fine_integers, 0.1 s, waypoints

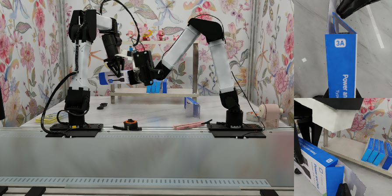R 249 87 189, 96 27 -10, 28 -95 15, 0. L 292 172 188, -12 -29 -95, -92 39 0, 21. Camera -1071 -17 333, 98 4 -19, 4 -100 -1
24870,8662,18884,-22176,-4772,-20491,0,29241,17204,18809,15775,-23881,2607,2105

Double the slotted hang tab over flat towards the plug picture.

24787,9018,19011,-22002,-4711,-20403,0,28767,16240,18807,15399,-24023,2478,2016
